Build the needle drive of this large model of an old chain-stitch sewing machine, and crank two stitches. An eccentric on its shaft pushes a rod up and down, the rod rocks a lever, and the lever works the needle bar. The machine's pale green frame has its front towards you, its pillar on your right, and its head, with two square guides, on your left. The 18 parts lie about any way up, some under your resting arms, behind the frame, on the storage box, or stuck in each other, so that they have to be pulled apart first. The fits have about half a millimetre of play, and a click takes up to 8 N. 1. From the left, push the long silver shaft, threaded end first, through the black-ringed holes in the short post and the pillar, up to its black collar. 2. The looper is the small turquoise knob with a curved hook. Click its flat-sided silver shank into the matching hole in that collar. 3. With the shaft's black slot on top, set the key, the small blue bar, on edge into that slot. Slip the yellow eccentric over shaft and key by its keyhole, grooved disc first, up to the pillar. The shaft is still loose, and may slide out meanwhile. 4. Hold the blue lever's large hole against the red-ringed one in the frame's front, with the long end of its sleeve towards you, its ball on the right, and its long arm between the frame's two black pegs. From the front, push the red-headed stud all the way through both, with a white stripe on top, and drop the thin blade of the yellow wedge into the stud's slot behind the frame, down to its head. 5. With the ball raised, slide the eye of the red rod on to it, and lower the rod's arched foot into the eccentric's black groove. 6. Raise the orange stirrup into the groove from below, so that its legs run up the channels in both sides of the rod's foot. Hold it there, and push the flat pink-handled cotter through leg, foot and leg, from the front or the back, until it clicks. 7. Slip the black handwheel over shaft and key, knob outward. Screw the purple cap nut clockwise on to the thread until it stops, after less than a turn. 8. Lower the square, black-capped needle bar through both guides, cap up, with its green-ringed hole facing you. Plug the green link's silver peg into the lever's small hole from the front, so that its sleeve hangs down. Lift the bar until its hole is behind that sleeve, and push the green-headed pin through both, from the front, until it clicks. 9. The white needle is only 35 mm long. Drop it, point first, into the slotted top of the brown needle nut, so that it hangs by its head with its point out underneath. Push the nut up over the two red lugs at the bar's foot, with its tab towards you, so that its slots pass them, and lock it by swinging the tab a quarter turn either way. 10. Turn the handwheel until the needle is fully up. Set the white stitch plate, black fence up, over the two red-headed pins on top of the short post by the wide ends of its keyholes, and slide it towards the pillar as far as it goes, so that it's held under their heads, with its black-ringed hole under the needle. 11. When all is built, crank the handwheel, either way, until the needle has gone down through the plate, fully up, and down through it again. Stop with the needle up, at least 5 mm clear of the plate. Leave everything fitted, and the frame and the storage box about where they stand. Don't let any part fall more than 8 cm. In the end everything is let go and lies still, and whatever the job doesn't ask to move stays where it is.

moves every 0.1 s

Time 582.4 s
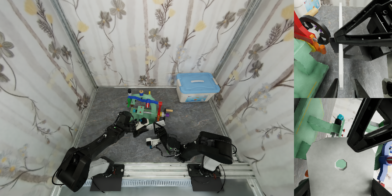C551 R514690342452504588475403491084 L502690337585549519520503402024

L505507508501497501500
L503507507501497501500
L501506506501497501500
L500503505501497501500
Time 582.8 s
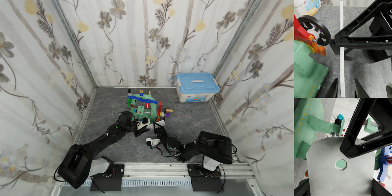C551 R514690342452504588475403491084 L504691338585549519521503402024

L499503504501497501500
L498504504501497501500
L498504504501497501500
L498504504501497501500
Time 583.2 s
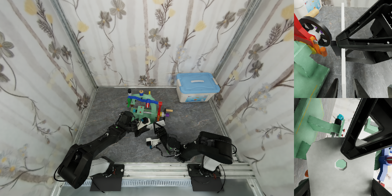C551 R514690342452504588476403491084 L504691338585548521521504402024

L498504502
L498505501
L498505499
L498504498
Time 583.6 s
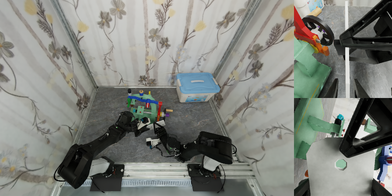C551 R514690342452504588476403491084 L503692339584549522523504403024

L499503498
hold
hold
hold
hold
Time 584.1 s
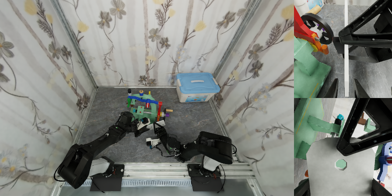C551 R514690342452504588476403491084 L503692339584549522523504403024

L500500500500500500476
L500500500500500500476
L500499500500500500492
hold
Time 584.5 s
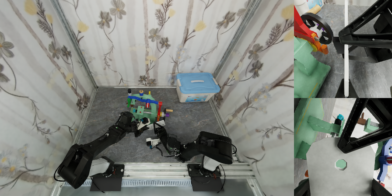C551 R514690342452504588476403491084 L503692339584549522524503403004

hold
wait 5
R499499500500500500514
R499499500500500500513
R499499500500500500510
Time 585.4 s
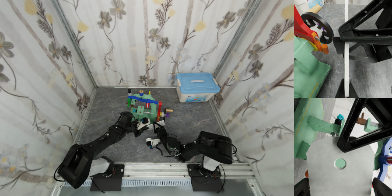C551 R514690342452504588476403491095 L503693339584550522524504403004

hold
L501498500
L501498500
L501498500
L501498500
L501498500
L501498500
L501498500
L501498500
L501498500
L501498500
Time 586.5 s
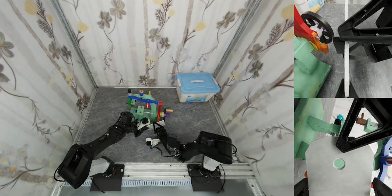C551 R514690342452504588475403491095 L503693339584550523524504403004

L501498500
hold
L501498500
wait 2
R506499489 L499498502
R512499479 L498498504
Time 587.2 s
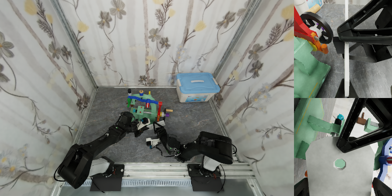C551 R514689341452504588475403491095 L503692338584550522523504403004

R515500475493501502500 L493497510502500499498
R517501477487503505500 L490497515
R513503487488504504500 L484497518508500498498
R511513494491504500500 L482498516513501497498
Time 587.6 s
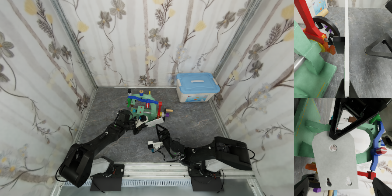C551 R517684334452506587484401497095 L500690343585546525525507403004

R505521498487503499460 L478496513520501496498
R501517497482503502460 L475495511524502496498
R496509501478503507460 L472494509527502497497
R492504504476503510478 L472491509529502497498
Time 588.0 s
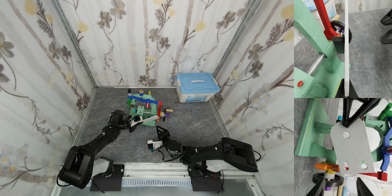C551 R516685335454516587489401512042 L492688348586536535527525407004

R491510507474503509487 L472493507530503498498
R492517508472503507500 L471496506530503499498
R492518507472502507500 L471498505531503501498
R491515506472502508500 L471500504531503503498
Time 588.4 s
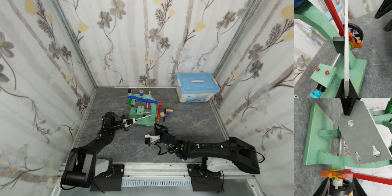C551 R513685338454531583500406535035 L482686352587524544528550418004

R490514505472502509500 L471503503530504504498
R489514504472502509500 L471504503530504505498
R488516503471501509500 L471505502529504506498
R488518502471501508500 L472505501529504507498
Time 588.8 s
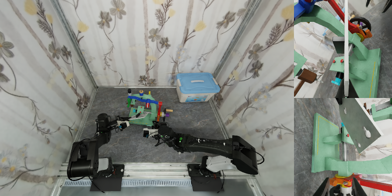C551 R509684342452544576513418556035 L471687355586514548525572435004

R488517502471501508500 L472505502529505508498
R487515501471501509500 L473507503529505508498
R486514501471501509500 L474507505528505509498
R486514500471501509500 L474505507529505510498
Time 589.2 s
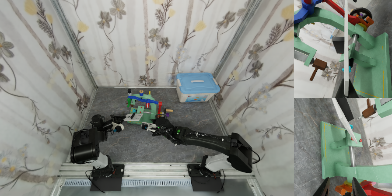C551 R505684345449556565523436573035 L462689358587507549518587455004

R486513500471501509500 L474502511530505511498
R487513499472501509500 L475503513528504511498
R491513497478501507500 L484505508520503508498
R491512496480500506500 L487506507517502507498
